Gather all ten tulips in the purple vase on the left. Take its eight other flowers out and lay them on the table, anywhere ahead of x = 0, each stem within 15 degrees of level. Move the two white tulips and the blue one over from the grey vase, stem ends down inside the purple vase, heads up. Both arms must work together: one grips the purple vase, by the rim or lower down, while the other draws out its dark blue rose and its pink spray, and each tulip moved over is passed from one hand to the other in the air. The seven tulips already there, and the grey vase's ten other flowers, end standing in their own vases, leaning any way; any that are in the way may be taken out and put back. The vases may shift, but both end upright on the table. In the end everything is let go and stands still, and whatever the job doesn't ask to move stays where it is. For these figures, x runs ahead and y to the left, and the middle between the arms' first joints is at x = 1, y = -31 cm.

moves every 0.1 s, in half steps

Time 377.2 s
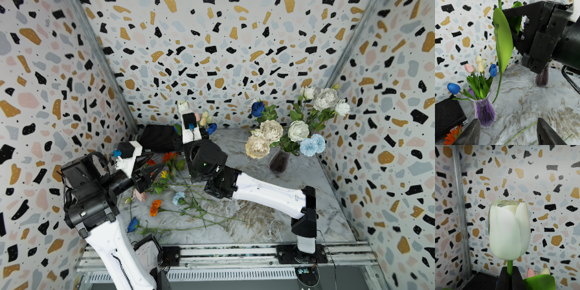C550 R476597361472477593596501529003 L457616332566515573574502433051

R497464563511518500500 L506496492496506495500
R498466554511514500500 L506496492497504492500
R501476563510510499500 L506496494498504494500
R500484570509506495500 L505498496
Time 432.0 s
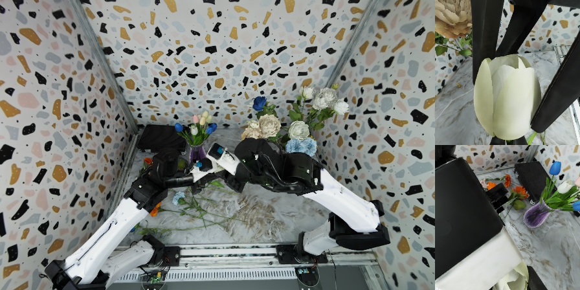C550 R504626329438563547545480587030 L505638330592530525520520404003

hold
hold
R499500498500498500522 L498500501500500500505
R499500498500498500522
R500500500500500500513
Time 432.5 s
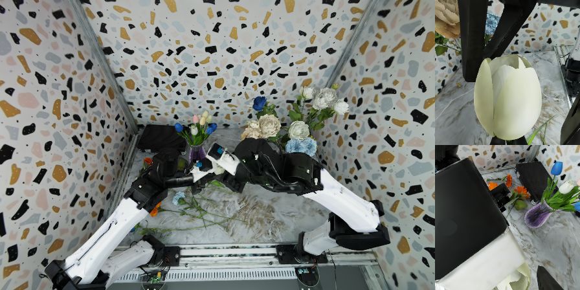C550 R504626328438563546544480587051 L505638330592530525520520404003

hold
hold
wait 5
R516486490
R529472481
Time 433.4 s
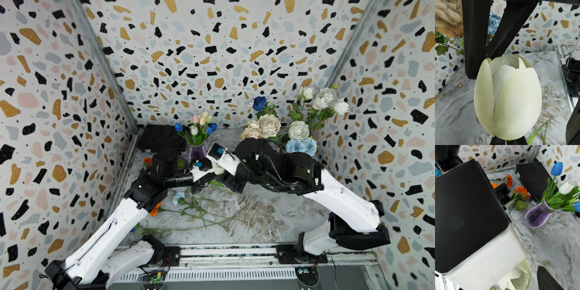C550 R504624328437563546544480588051 L504638331592530526520520404003

R548458468501500502500 L490480514502494493500
R563454462 L477460532502488487500
R570462464499508504500 L468440546501482480500
R573466467500512511500 L466422548502480476500
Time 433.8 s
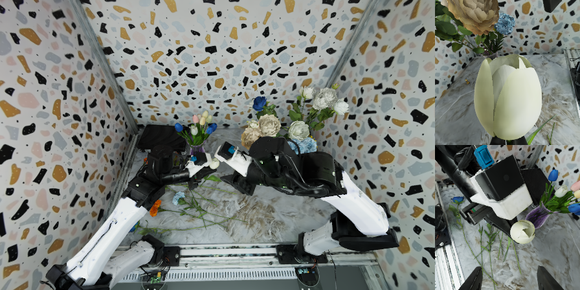C550 R510616322434560546544481588051 L500636336591526533529517406003

R573472472499516515500 L468408548505482473500
R554486485499514509500 L480420533506488476500
R544492493500516511500 L479422535505488477500
R538498495498518513500 L476420539504486475500
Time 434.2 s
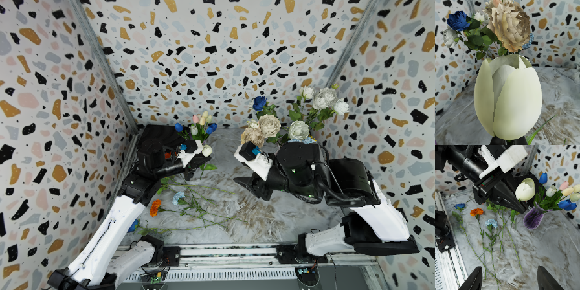C550 R518612318432554549549484586051 L496627343589517542539514409003

R543496489500520519500 L467408550505480473500
R536484493501518521500 L475422537507484478500
R533476499502518523500 L476418534507486478500
R527480505501518521500 L472416540506484476500
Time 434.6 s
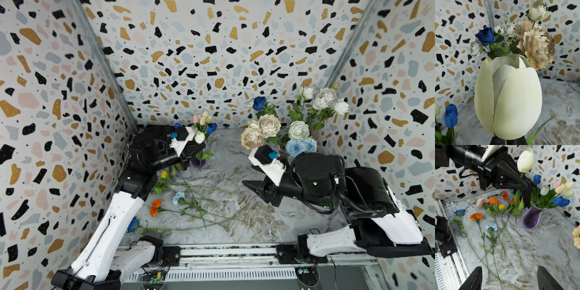C550 R524610315430548553555489583051 L491618350586508550549511414003

R524490502502516516500 L463408550506478475500
R520494501500514513500 L471424538505484479500
R513494506501512510500 L471422538505482477500
R507498508500510506500 L467418544505480477500
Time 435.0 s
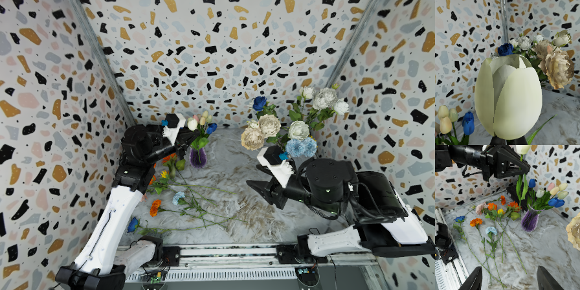C550 R526608314429543556559491581051 L487610357582500557557506418003

R503502509501508502500 L459410553506476475500
R503504508501506502500 L467426539505480479500
R502504506 L467426539505478479500
R501504504 L464422543505476477500
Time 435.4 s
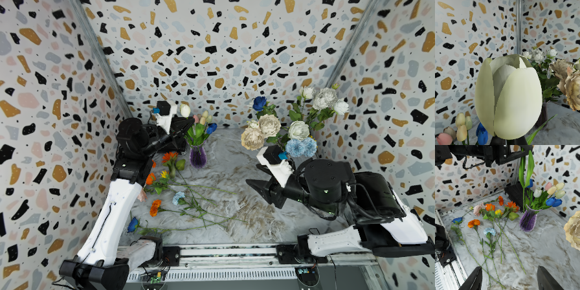C550 R526609315431543558560491579051 L482601364577493564564500423003

L459414551506474475500
R504498501 L454414555505472473500
L452414556505472473500
L454418550506474475500
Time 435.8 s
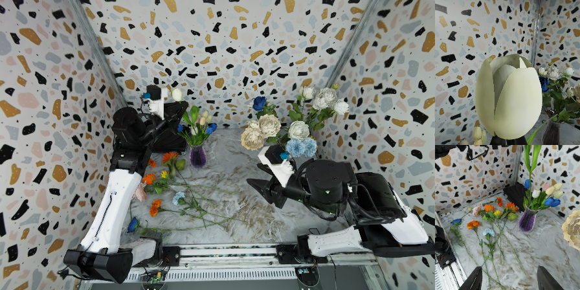C550 R527609315431542558561492579051 L477591372568485572572494431003

L454428555504474475500
L452438562503474478500
L464478560500484487500
L475516554496492495500
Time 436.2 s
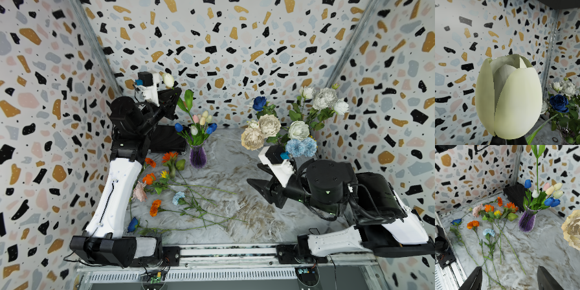C550 R527609315431542558561492579051 L471586381559481578578488438003

L488544543494500502500
L497558539494504506500
L503564539495508510500
L505566538496510512500
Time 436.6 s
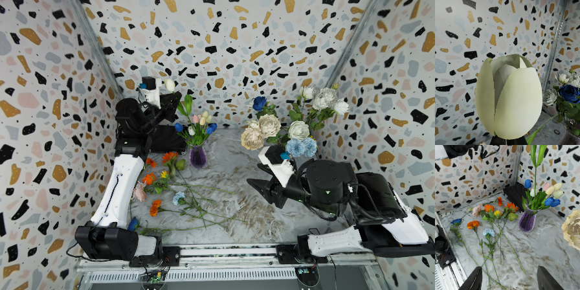C550 R527609315431542558561492579051 L470596387561487578577486438003

L505568538497510514500
L507566536497510514500
L508566533499510515500
L508568533499510515500
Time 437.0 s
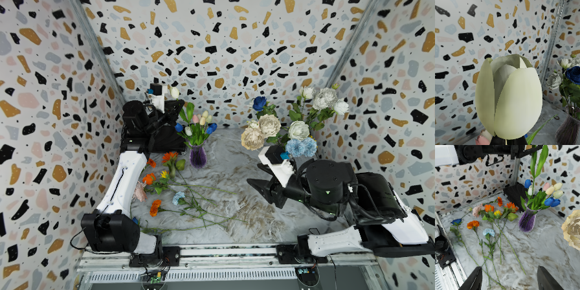C550 R527609315431542558561492579051 L471607393566494575574487434003

L506570530500508513500
L505574526503506509500
L505574519504504505500
L504570518508502504500
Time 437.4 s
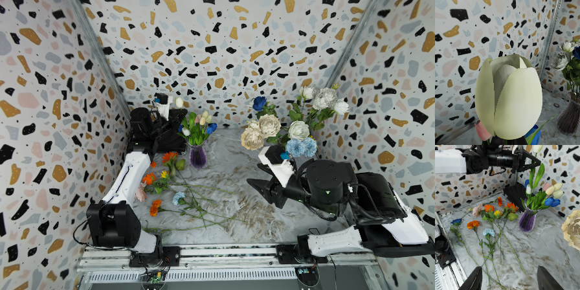C550 R527609315431542558561492579051 L472621396569500573572488432003

L504564516511502502500
L504560516513502502500
L504560516513502500500
L504558516513500500500
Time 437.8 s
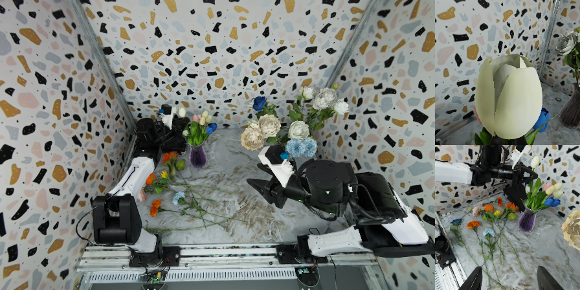C550 R527609315431542558561492579051 L472634397570499572571488431004

L505562515511500500500
L505556513511500500500
L506534511511500500500
L505528509509500501500
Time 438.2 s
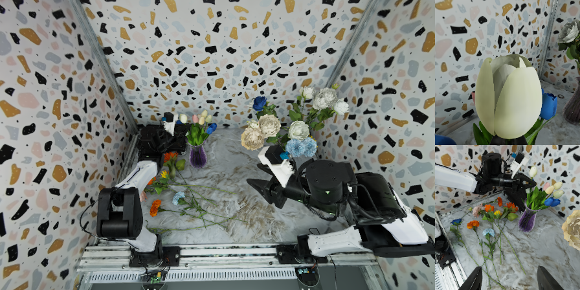C550 R527609315431542558561492579051 L473642398570496571570491430004

L506542511
L504552511
L505560513
L504560516492498501500
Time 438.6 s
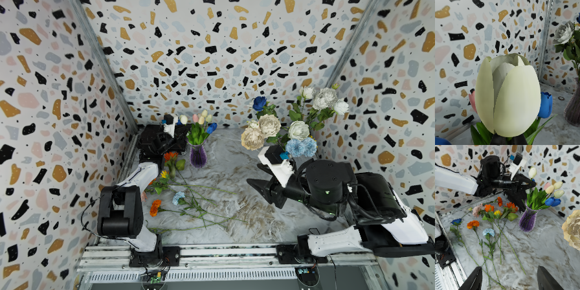C550 R527609315431542558561492579051 L473642397571491570569495428004

L502566518486498503500
L502572516482498502500
L504580516479498501500
L504586516477498502500
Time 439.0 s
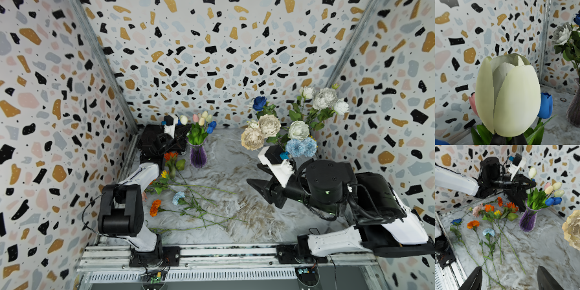C550 R527609315431542558561492579051 L473642397571489569569498428004

L504590516475498502500
L502592518473498501500
L502592518471498502500
L503592520469498503500
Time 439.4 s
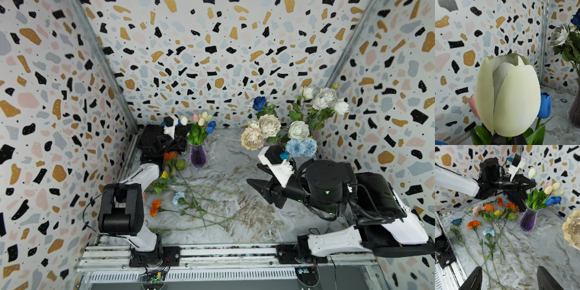C550 R527609315431542558561492579051 L473642397572487568569500428004

L503592520469498503500
L503592520469496503500
L503592520469496503500
L500588519469496503500
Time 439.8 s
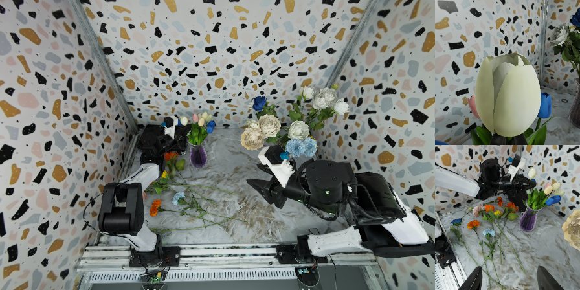C550 R527609315431542558561492579051 L473642397572486568569501428004

L500588519467496501500
L500588519467496501500
L500588519467496501500
L500588519467496501500
L500588519467496501500
L500588519467496501500
L500588519467496501500
L500588519467496501500
L500588519467496501500
L500500500500500500500
hold
L501506502
L501506502
L499506503
L498496501
L497486499
L500484500496486499500
L503482501496476499500
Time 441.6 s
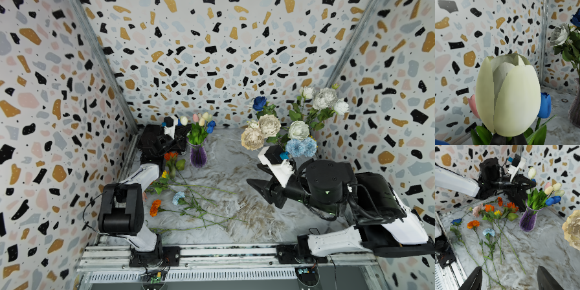C550 R527609315431542558561492579051 L473642397571487570570500429004

L506484504496466499500
L505484507496458499500
L501484508497454499500
L497484510497450499500
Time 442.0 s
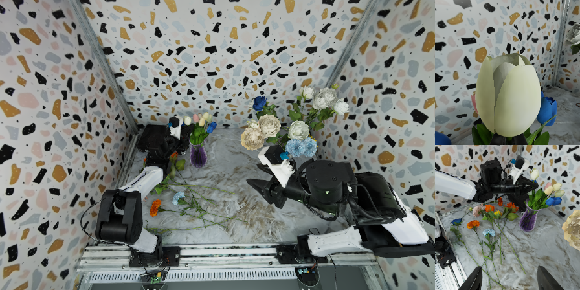C550 R527609315431542558561492579051 L476642397559490580581498441004

L493486511497448499500
L493486509497448499500
L491486510497448499500
L488486508497448499500
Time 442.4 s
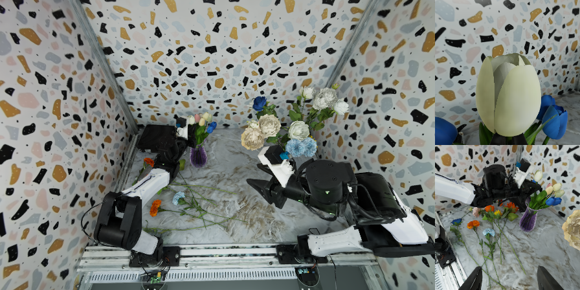C550 R527609315431542558561492579051 L479642399540492591591498460004

L488486507497448499500
L486486509497448499500
L486484509497446499500
L487484511497446499500
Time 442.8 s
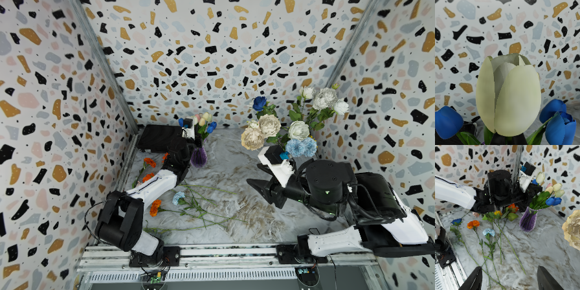C550 R527609315431542558561492579051 L480643399520494598598499480004

L487482511497446497500
L487482511497446497500
L486482509499446496500
L488482507499448498500
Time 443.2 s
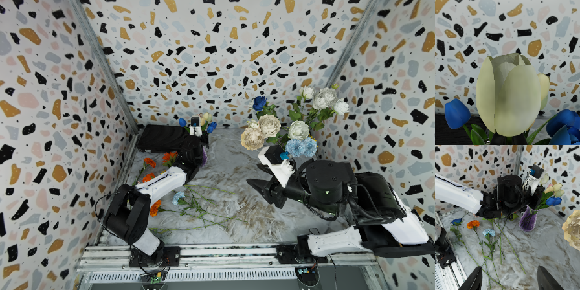C550 R527609315431542558561492579051 L482643401497496600600499503004

L486480503499452498500
L487480500499456498500
L485480499501468497500
L484480497501478497500
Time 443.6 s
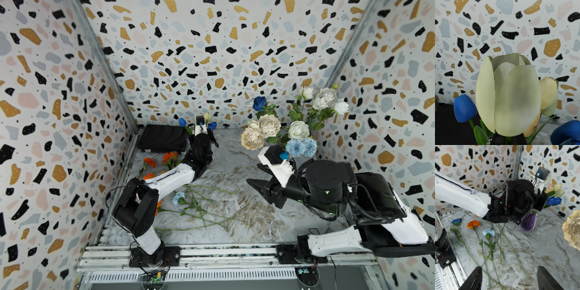C550 R527609315431542558561492579051 L482643402481497598598500519004

L485480495503486497500
L490478495503490497500
L494478496503492497500
L494478496504492499500
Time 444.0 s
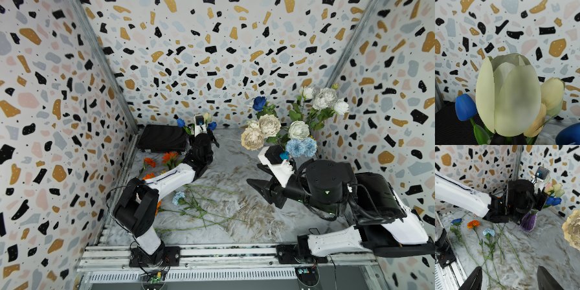C550 R527609315431542558561492579051 L481643402477498597597500523004

L495480498504494499500
L499482498
L504484501
L504488501
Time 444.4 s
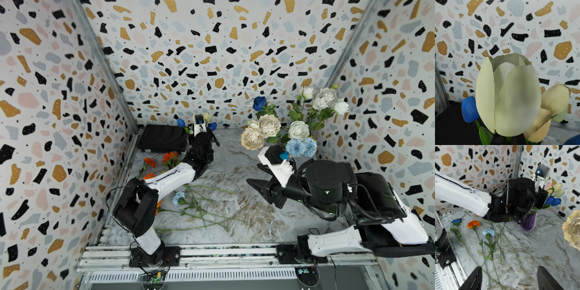C550 R527609315431542558561492579051 L480641402474497597597500526004

L504492501
L503496501
L503498501
hold
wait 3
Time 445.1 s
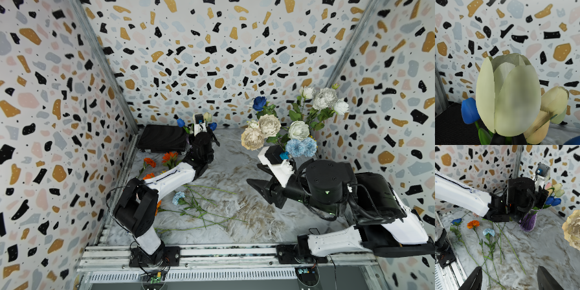C550 R527609315431542558561492579051 L480640402474496597597499526004

hold
hold
hold
hold
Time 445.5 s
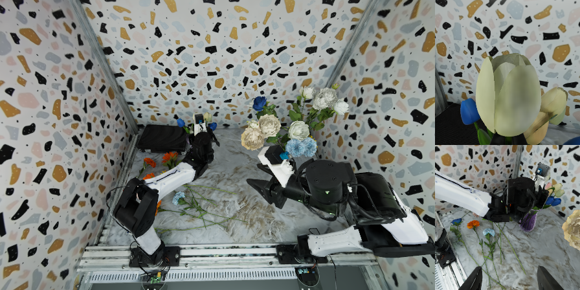C550 R527609315431542558561492579051 L480640402475496597597499525004

L503510501499496503500
L505520502499492504500
L505528502499490504500
L502530499499488504500
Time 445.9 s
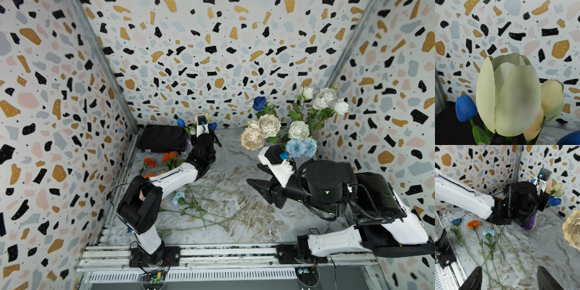C550 R527609315431542558561492579051 L482643403474496596596501526004

L497528497501490502500
L494530496501492502500
L492538496499492503500
L492546496497494503500
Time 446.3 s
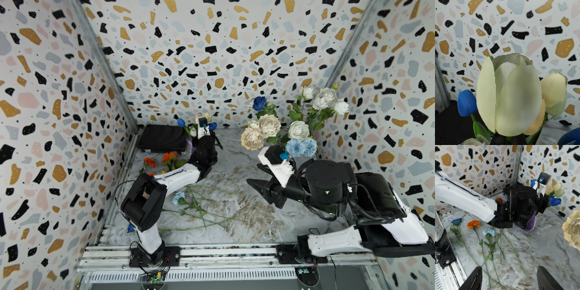C550 R527609315431542558561492579051 L482646403471494595596501529004

L494538496496494501500
L494536496
L494530496
L494534496
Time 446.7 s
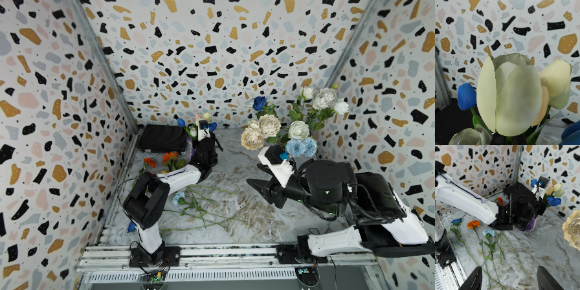C550 R527609315431542558561492579051 L481649403469494595595501531004

L496532495
L497536497
L497538497
L497540497
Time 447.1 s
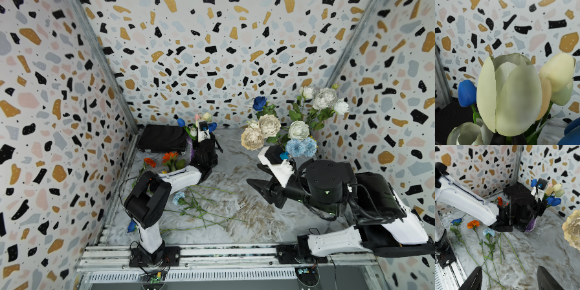C550 R527609315431542558561492579051 L481650403469493595595501531004

L499538496
L499534496494498502500
L499532498494498502500
L499530498492500503500
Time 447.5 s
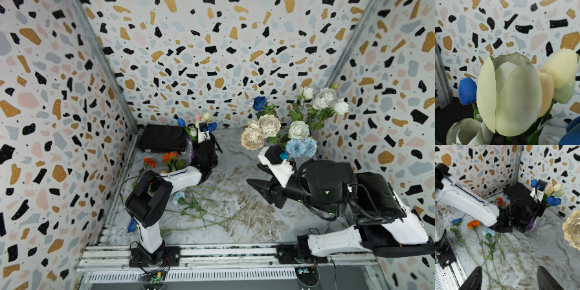C550 R527609315431542558561492579051 L481651403468493595595501532004

L499528496492500503500
L499528496492500503500
L501526497492500503500
L501524497492500503500
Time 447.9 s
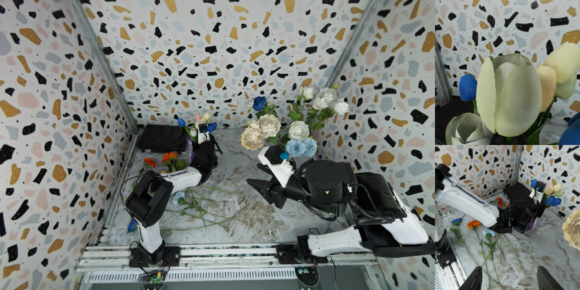C550 R527609315431542558561492579051 L481653402468494595595500532004

L502518499495500504500
L500512500
hold
L496492501
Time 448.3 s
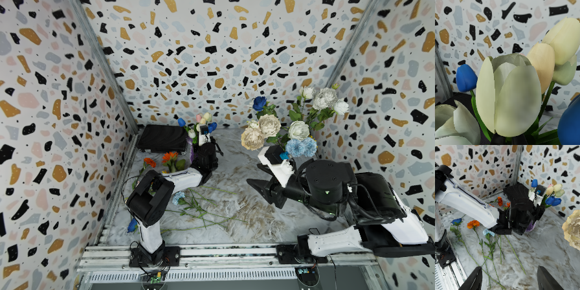C550 R527609315431542558561492579051 L481657402469496595595504531004

L496486499
L497486499
L497486499
L497486499
L497486499
L499488498
L499488498
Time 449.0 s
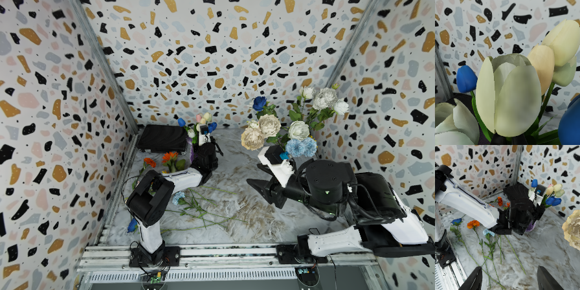C550 R527609315431542558561492579051 L481656402469496595595504531004

L497490499
L498492501
L500492500
L500494500
L500494500
L500494500
L500494500
L500494500
L500494500
L500494500
L500494500
L500496500
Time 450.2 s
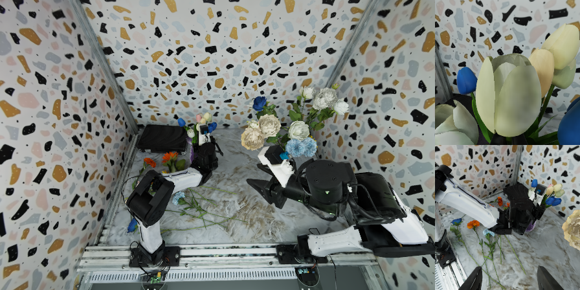C550 R527609315431542558561492579051 L481655402469495595595503531004

hold
hold
hold
hold
L499498498500500500534
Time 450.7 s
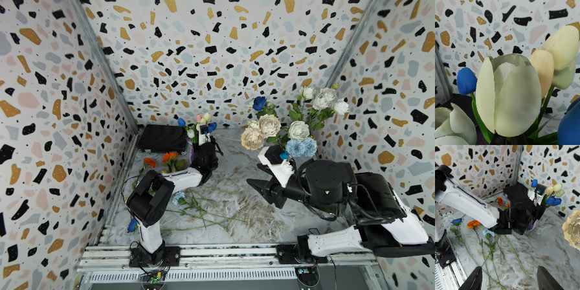C550 R527609315431542558561492579051 L481655402469495595595503531010

L499498498500500500534
L500498500500500500520
hold
hold
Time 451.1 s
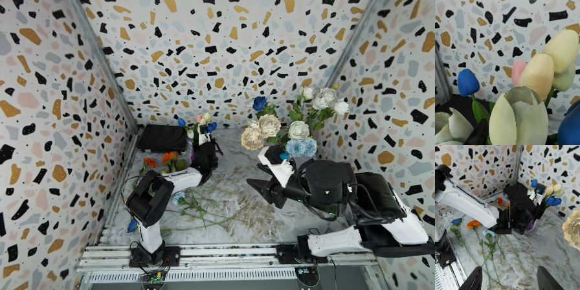C550 R527609315431542558561492579051 L481655402469495595595502531037

hold
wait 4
L505502483
L511502466
L514502450
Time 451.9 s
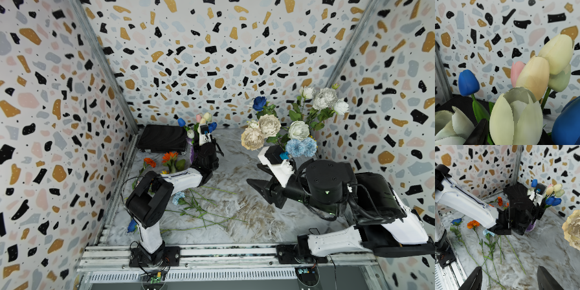C550 R527609315431542558561492579051 L483654400469494595595501531037

L514508440
L514510431
L513510425
L515508416497496503500
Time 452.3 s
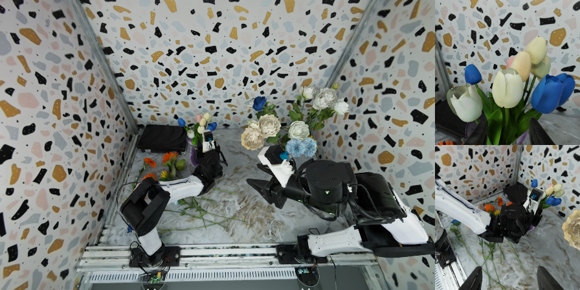C550 R527609315431542558561492579051 L488653389471494596596501529037

L515504412497494503500
L508506427497494503500
L504508435497492503500
L502512442497492503500
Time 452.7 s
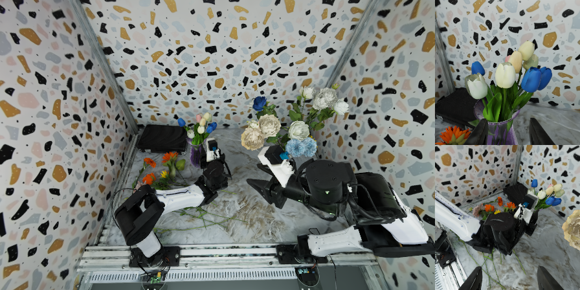C550 R527609315431542558561492579051 L492650377471494595596500529037

L502514446496494506500
L502514453498494505500
L498512465498496505500
L496514472498496505500
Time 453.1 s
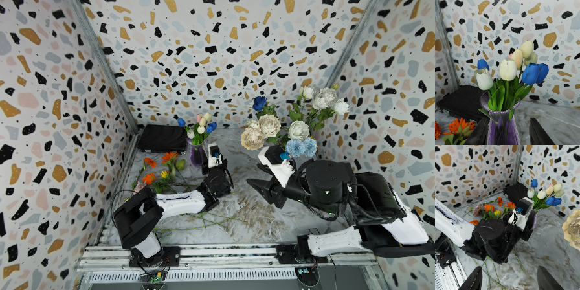C550 R527609315431542558561492579051 L493650370470494595595500531037

L496514476496496506500
L498514475496496506500
L498514477496498506500
L499516479496498506500
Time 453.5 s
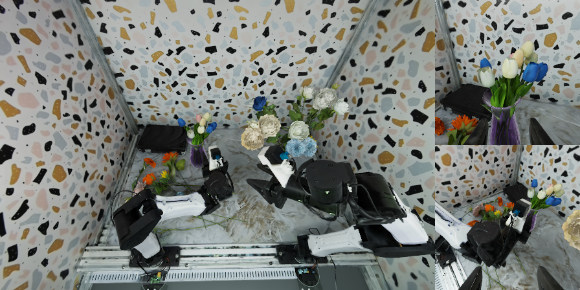C550 R527609315431542558561492579051 L494649367469494595595500531037

L499516479496498506500
L498516484498498507500
L496518489496498508500
L495518493496500508500
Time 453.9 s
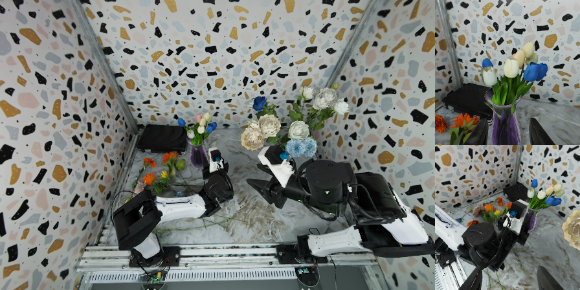C550 R527609315431542558561492579051 L494649365468494595595499532037

L499520496496500508500
L499520496496500508500
L499520498496500508500
L499518498496500508500
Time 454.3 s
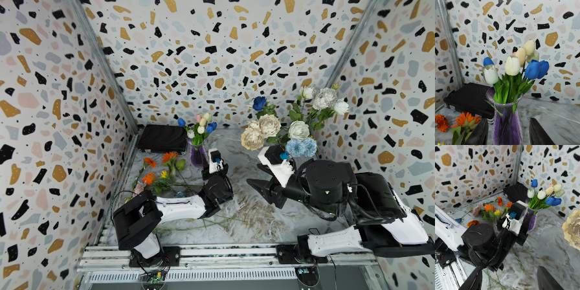C550 R527609315431542558561492579051 L494650364468494594595501532037

L500512500
L503508501
L503506501
L503504501
L503504501
L503504501
L503504501
L503504501
